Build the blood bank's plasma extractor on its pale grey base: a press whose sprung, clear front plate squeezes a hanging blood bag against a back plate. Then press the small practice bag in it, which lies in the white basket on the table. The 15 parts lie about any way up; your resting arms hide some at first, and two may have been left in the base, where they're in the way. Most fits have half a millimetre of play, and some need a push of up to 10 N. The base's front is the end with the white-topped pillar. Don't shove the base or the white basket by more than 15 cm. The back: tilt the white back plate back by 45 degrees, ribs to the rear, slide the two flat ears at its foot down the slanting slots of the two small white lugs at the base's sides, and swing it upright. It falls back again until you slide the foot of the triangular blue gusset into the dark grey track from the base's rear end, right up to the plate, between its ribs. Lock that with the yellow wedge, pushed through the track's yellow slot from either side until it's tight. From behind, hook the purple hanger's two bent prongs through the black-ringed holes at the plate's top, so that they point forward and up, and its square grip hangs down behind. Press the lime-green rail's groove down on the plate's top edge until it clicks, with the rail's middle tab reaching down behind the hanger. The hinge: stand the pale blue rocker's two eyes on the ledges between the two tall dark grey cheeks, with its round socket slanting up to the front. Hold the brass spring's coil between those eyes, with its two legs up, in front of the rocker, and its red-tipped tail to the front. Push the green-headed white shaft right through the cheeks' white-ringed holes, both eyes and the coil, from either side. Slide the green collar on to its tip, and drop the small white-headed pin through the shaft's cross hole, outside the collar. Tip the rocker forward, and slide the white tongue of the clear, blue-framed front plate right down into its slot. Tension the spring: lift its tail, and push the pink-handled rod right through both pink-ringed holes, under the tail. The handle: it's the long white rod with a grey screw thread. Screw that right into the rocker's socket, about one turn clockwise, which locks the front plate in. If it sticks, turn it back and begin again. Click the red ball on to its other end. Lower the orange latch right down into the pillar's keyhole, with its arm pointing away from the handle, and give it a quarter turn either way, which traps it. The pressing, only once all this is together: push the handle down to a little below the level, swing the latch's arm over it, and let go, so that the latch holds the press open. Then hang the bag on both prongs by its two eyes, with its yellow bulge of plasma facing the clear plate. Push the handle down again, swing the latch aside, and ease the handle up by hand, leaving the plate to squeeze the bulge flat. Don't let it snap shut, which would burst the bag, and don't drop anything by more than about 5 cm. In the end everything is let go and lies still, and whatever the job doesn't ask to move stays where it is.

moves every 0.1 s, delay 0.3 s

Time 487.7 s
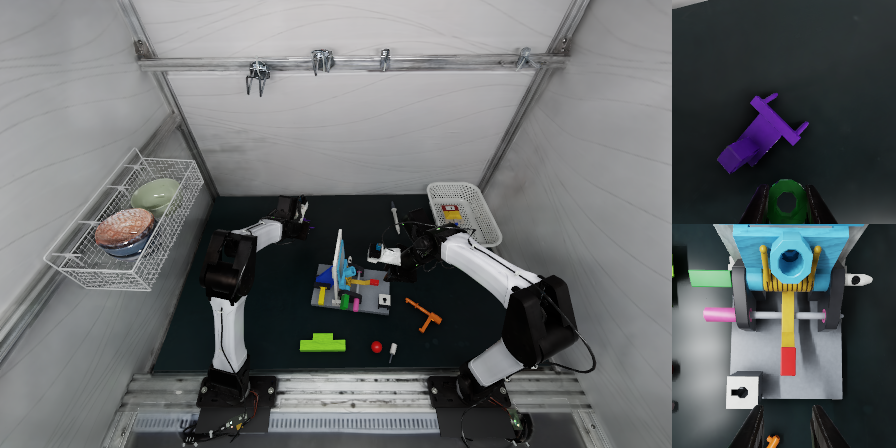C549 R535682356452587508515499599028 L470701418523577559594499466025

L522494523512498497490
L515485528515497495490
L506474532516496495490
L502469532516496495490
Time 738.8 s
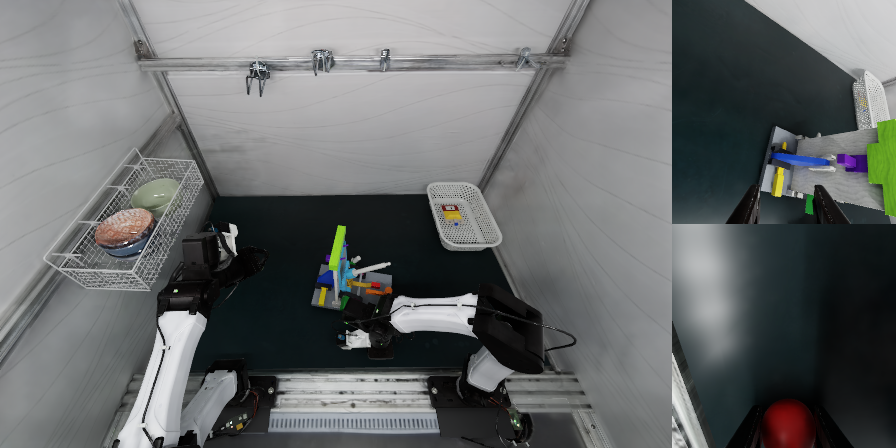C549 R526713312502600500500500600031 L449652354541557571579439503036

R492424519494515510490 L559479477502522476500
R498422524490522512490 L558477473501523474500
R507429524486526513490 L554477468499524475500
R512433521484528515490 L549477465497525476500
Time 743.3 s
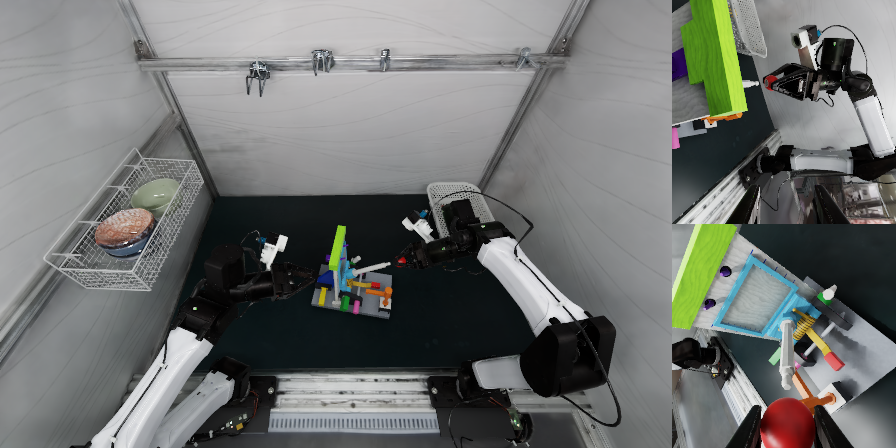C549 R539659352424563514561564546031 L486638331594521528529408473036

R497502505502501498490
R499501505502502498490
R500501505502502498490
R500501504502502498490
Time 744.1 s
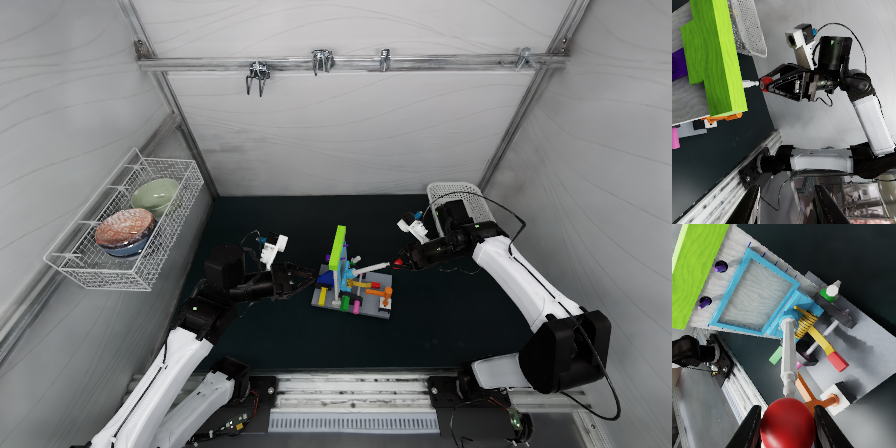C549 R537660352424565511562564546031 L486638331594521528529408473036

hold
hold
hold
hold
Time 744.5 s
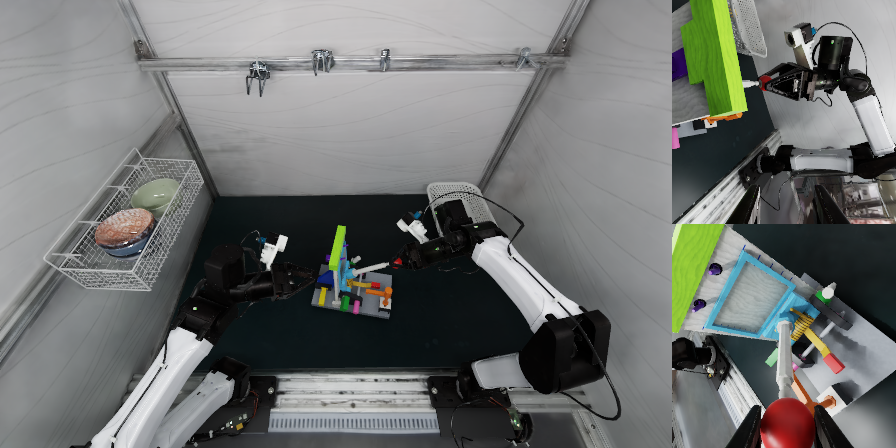C549 R537661353426566513563563546031 L486638331594521528529408473036

R500498499
hold
hold
hold
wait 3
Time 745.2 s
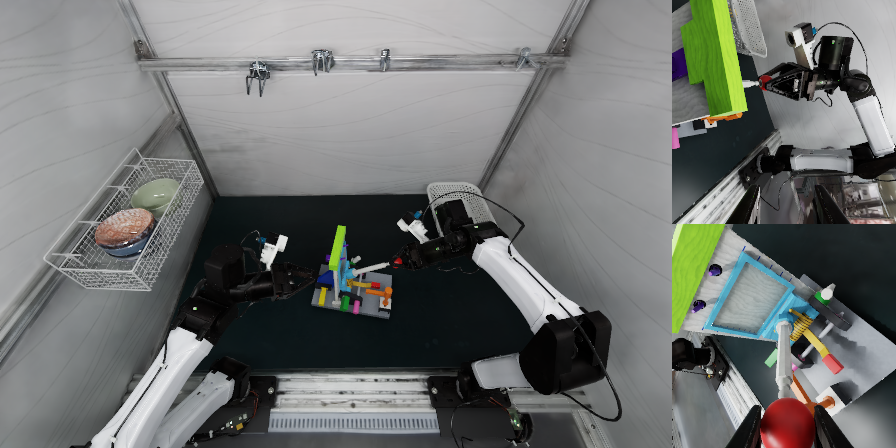C549 R537661353426566513563562546031 L486638331594521528529408473036

R499500500500500501490
R498500499500500502490
R497500500
R496500500
R495500501
R494501501
R494501501
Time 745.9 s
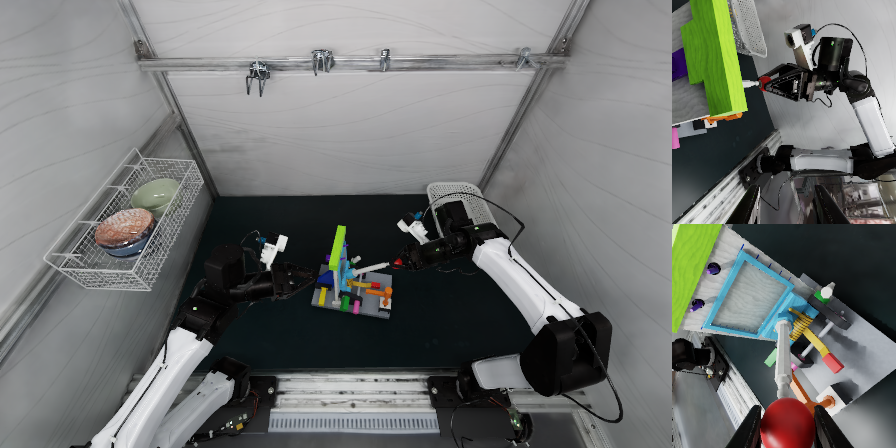C549 R537661353426566513563563545031 L486638331594521528529408473036

R494501502
R495502502
R495503502
R496503501
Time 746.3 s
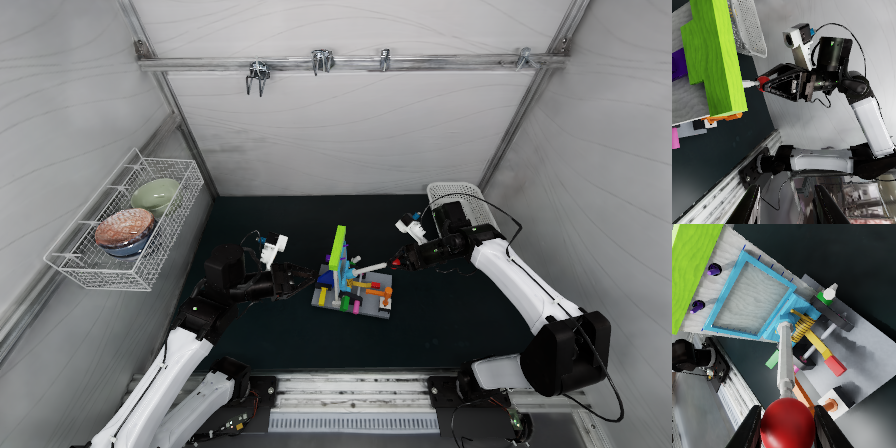C549 R536662353425565513563563546031 L486638331594521528529408473036

R497502501
R498502500
R498502500
R499502500
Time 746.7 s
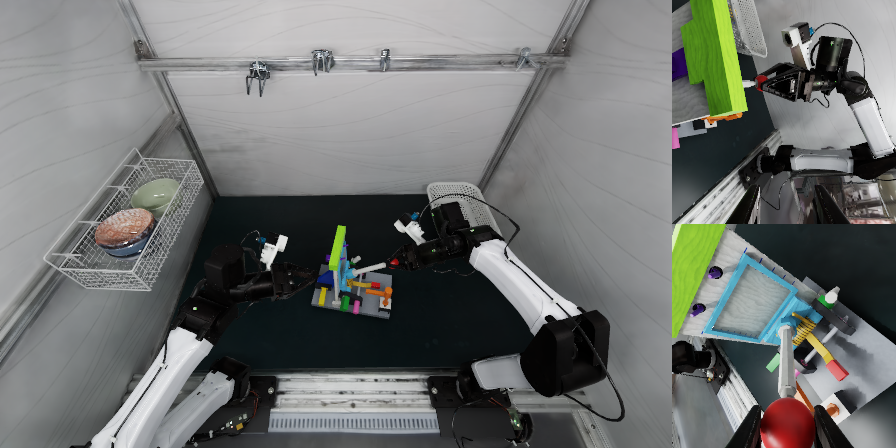C549 R535662353425564514562563546031 L486638331594521528529408473036

R499502500
R499502500
R499502500
R499502500
hold
R498502500
R498503500
R498503500
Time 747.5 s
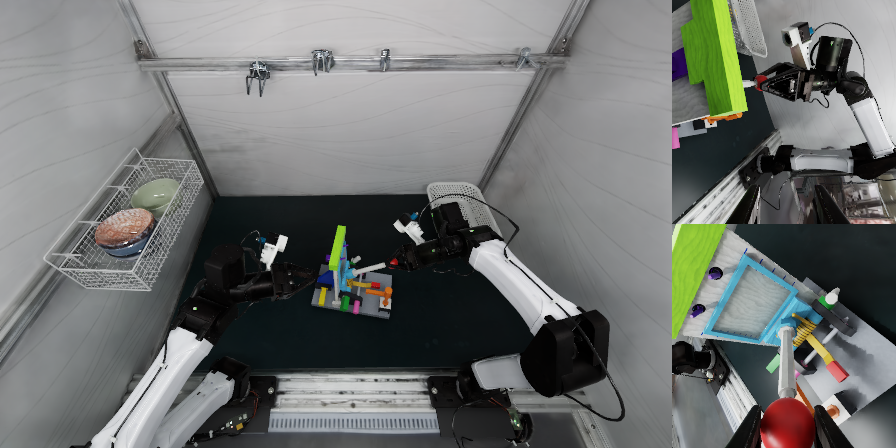C549 R534662353425564514562563546031 L486638331594521528529408473036

R498502500
R499502500
hold
hold
R498502500499500500507
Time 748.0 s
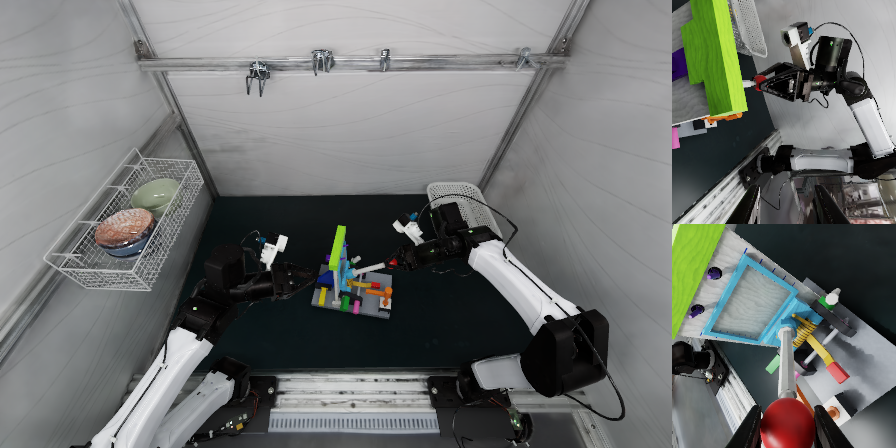C549 R534663353425564514562563547031 L486638331594521528529408473036

R497503500
R496504500
R496504500
R494505500
R494505500
R494505500
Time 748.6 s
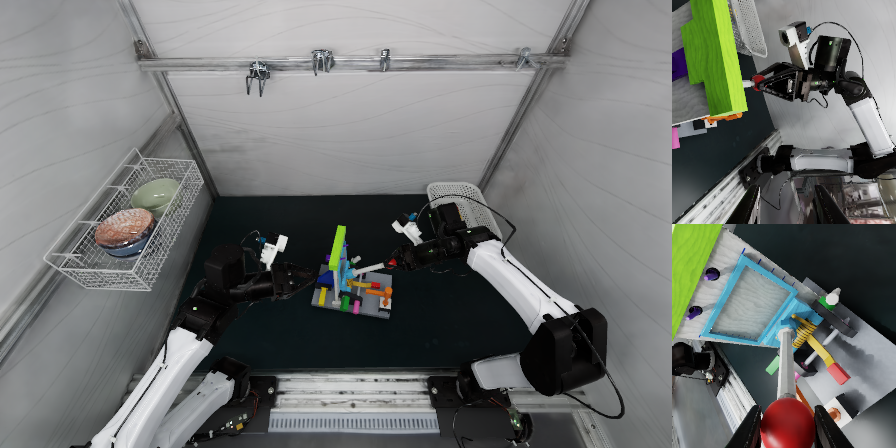C549 R533663354425564514562563546031 L486638331594521528529408473036

R495505501
R496504500
R496504500
R496504500
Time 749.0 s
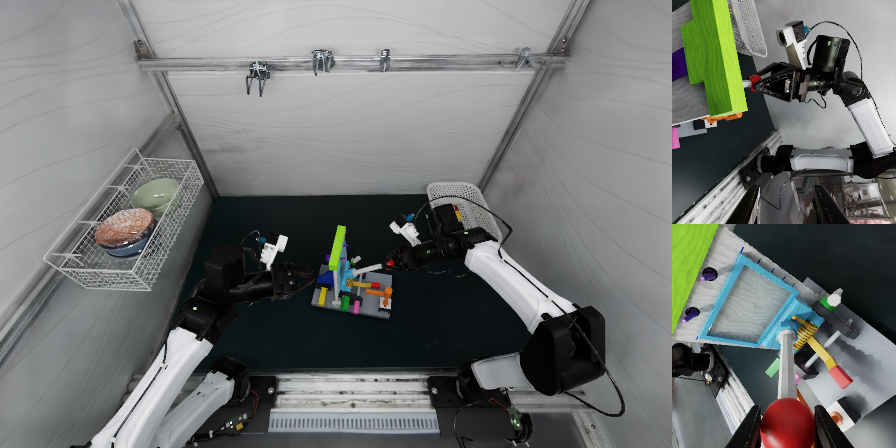C549 R532664354425564514562563546031 L486638331594521528529408473036

R496504500
R496504500
R496504500
R496504500
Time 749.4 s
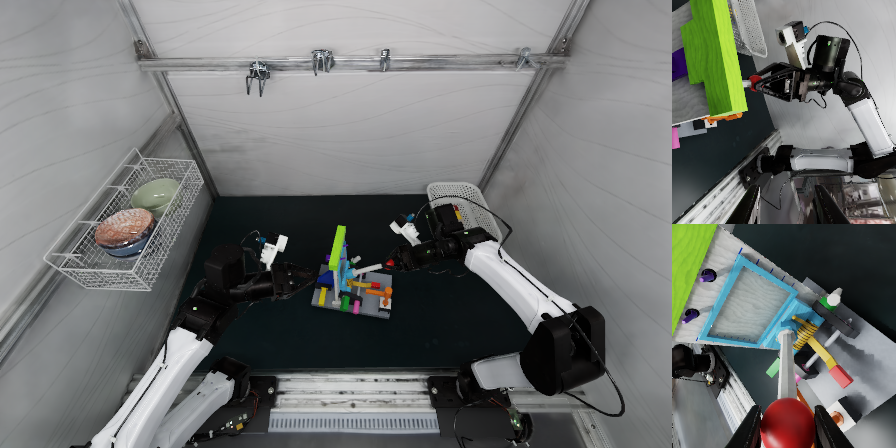C549 R532664354425564514563564545031 L486638331594521528529408473036

R496504500
R498502500500499500518
R500500500500500500518
R501500501500500500511
R503498502
R503498501
R503498501
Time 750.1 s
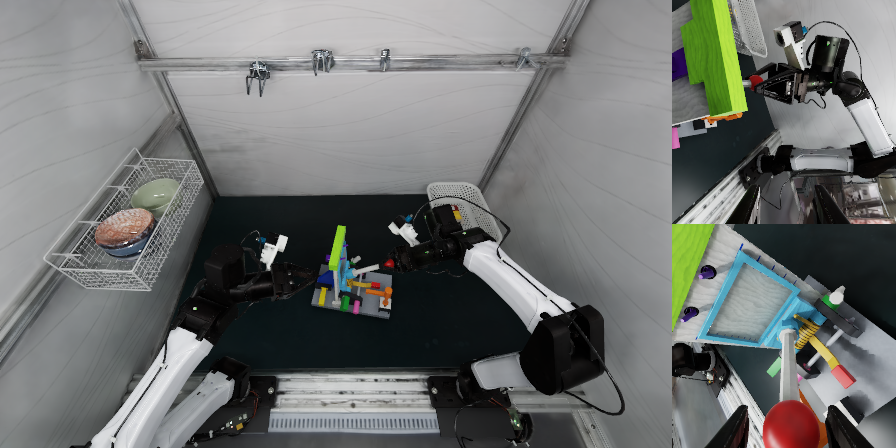C549 R531665353425565513562564545048 L486638331594521528529408473036

R508494501
R514489500
R517484498
R519478498
R512480497503499501500
R507485497503498501500
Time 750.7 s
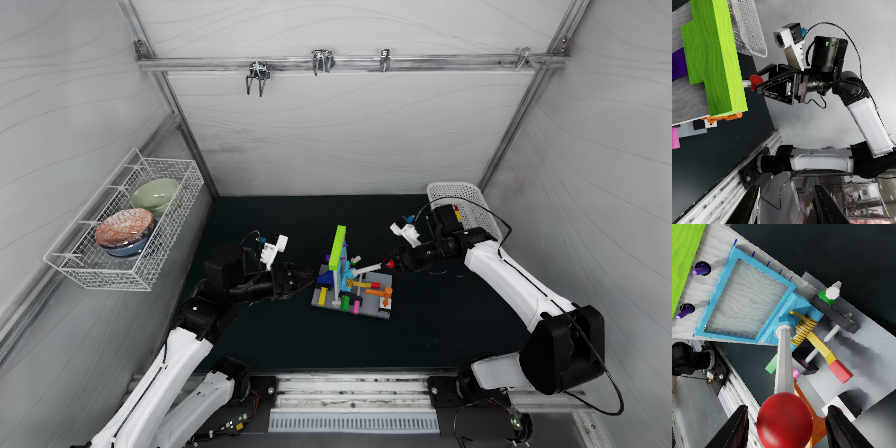C549 R534665353425565512563564543048 L486638331594521528529408473036

R502488496502498501500
R501488498503499502500
R501488500503499502500
R501488501504499502500
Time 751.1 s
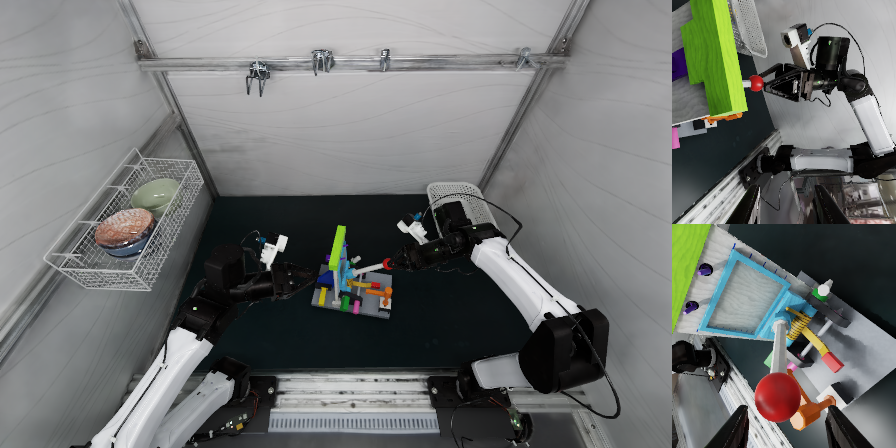C549 R537663353426566512564564543048 L486638331594521528529408473036

R501489501504499502500
R501492500503500501500
R501496499
R500499500
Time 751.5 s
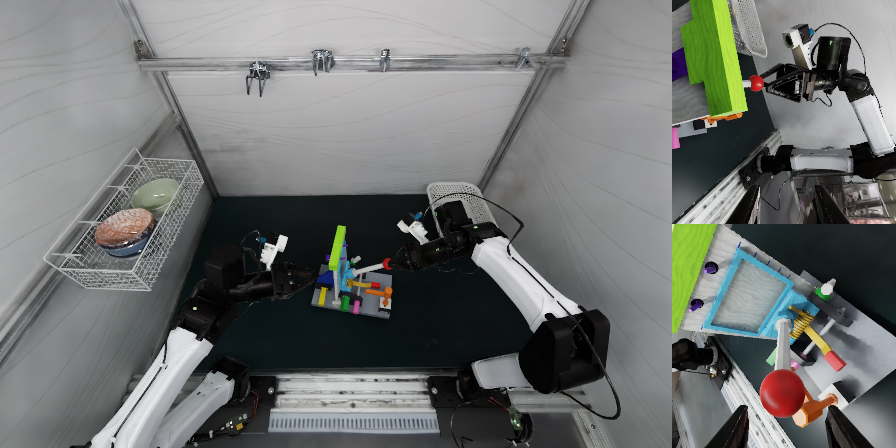C549 R537661352425565512563564544048 L486638331594521528529408473036

hold
hold
hold
R500493501499500495500 L504515500502495506464
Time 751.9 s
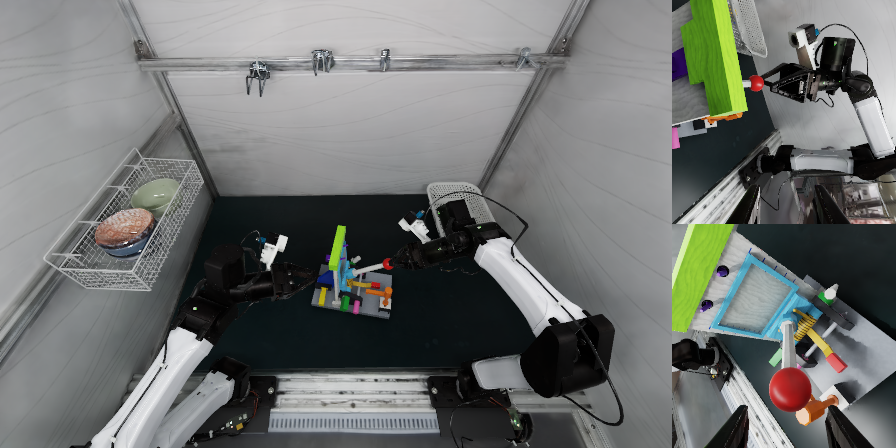C549 R537659352425564513562564545048 L486638331594521528529408473036

R501485501499501491500 L508530499505491512464
R500482501499502480500 L512548503510486521487
R498489496497503471500 L511557513514481528500
R500502493496505464500 L510556522520477531500
R507513492497508461500 L510551529525475532500
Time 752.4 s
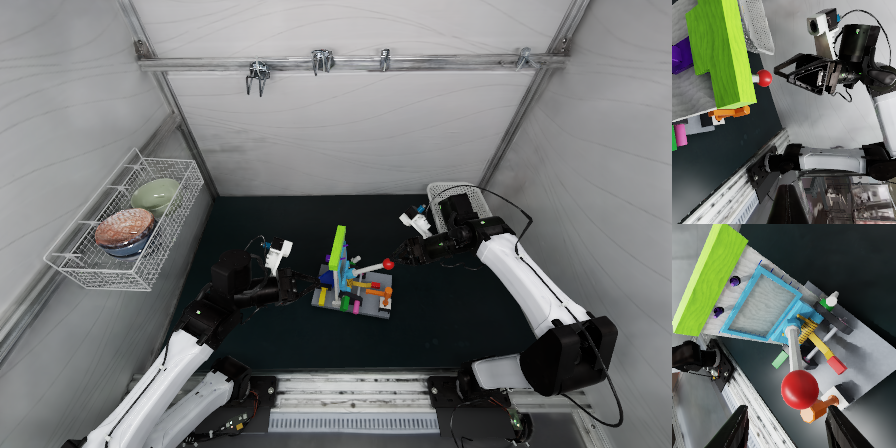C549 R537653353426566515564561547048 L489643328592527530535411471000

R513524494499509463500 L512540531531475531500
R516528498502510466500 L515527531535476528500
R516529502503509472500 L521515525539477524500
R513526506504508478500 L526508519541478521500
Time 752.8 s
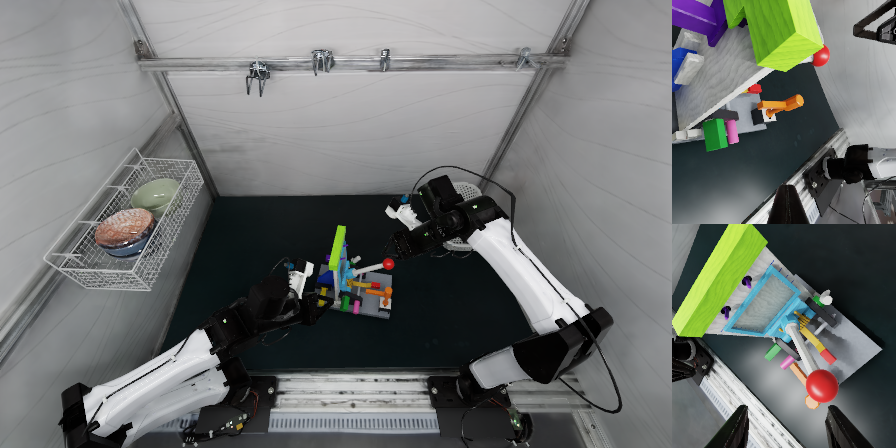C549 R532647351446583516577540550048 L496663326577548543563432462000

R511521507503507485500 L533505510542479517500
R509518506501506489500 L538504506542480514500
R507515506500505492500 L537501510536482508500
R504512505500503494500 L535495517529484501500
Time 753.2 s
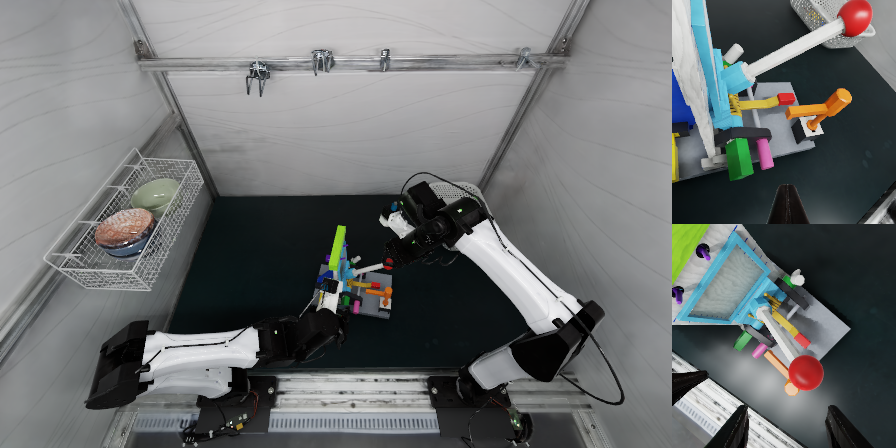C549 R534652350467592521585520548048 L507677328555550567583472453000

R503512504499503495500 L526485523520487494500
R502512504499502495500 L518483525513490492500
R502511503499502496500 L509482519507493493500
R501507502500501497500 L505485513505495494500
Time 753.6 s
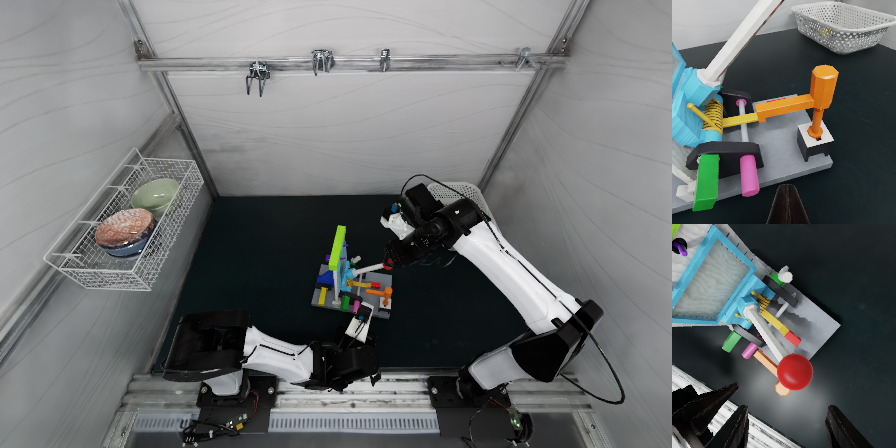C549 R536653350471593522587517546048 L519687327541533585590504456000

R501502501 L503490506503497496500
L502494504502498497500
L501497504501497498500
L501498504501497499500
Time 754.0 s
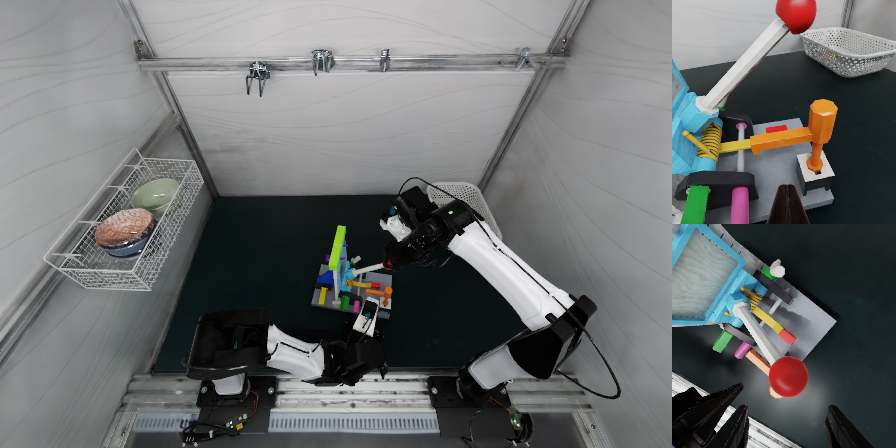C549 R536656351475594521589514544048 L523684332538524589592502460000

L501499503
L500499503
L500499502
hold
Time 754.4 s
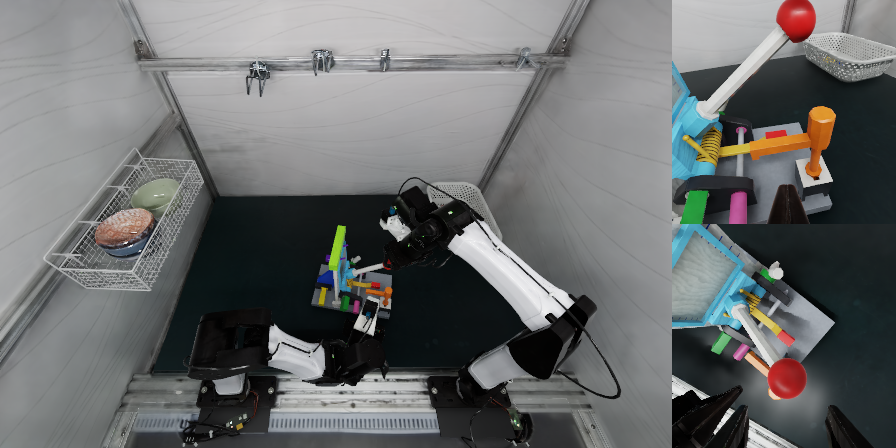C549 R536656351475594522589513544048 L523683332537523590592502461000

hold
hold
hold
hold
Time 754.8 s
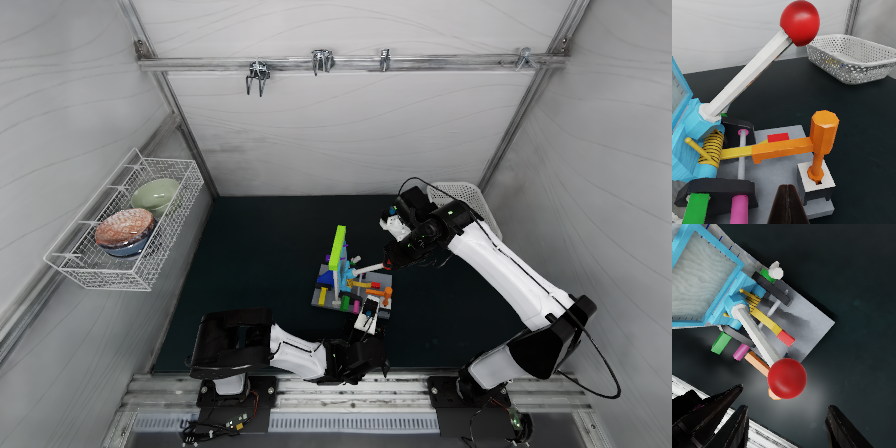C549 R536656351475594522589513544048 L523683333536522591593501463000

R498505502
R496510505501501501500
R494514506
R494512506
R493509506
R495504506
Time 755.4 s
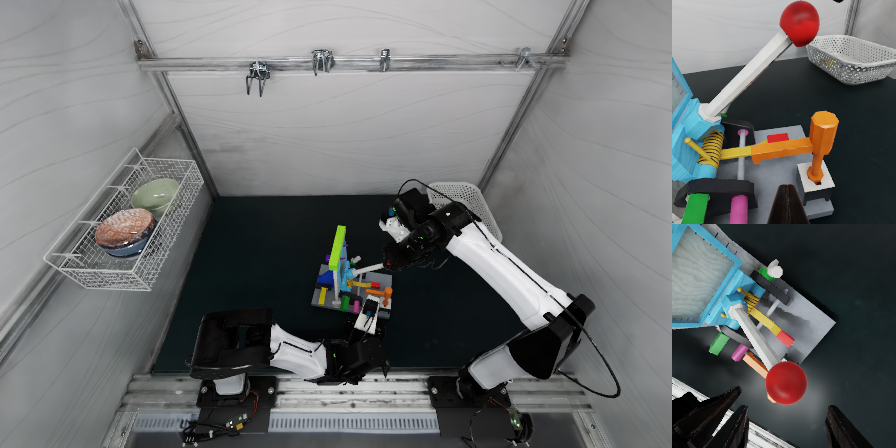C549 R536659351476595521589513544048 L523683333536522591593501463000

R495504505
R496505505
R496508504
R496508504
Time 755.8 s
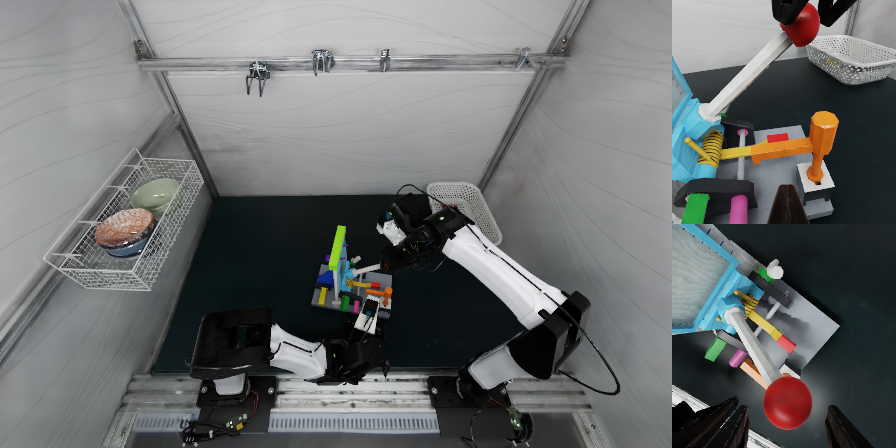C549 R535662352475594522589513544048 L523683333536522591593501463000

R496507504
R497505504
R498503503
R498502502500500500495
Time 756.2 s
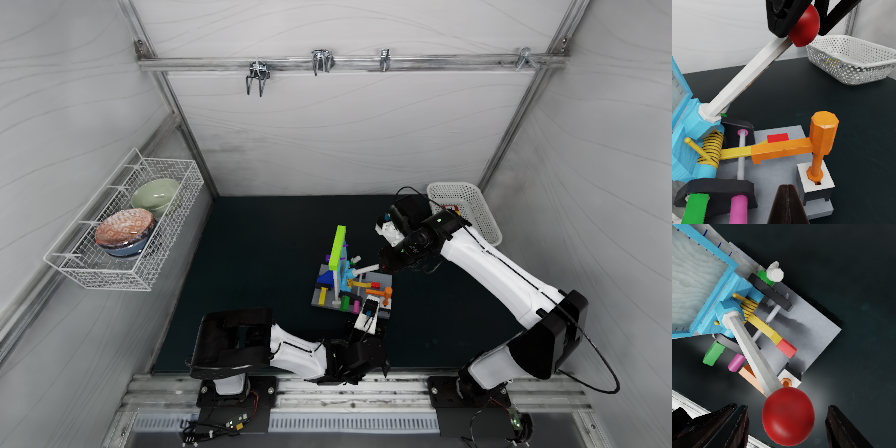C549 R534664353475594522589514544048 L523683333536522591593501463000

R498502502500500500495
R499502502500500500490
R499502501499500500490
R499502501499500499490
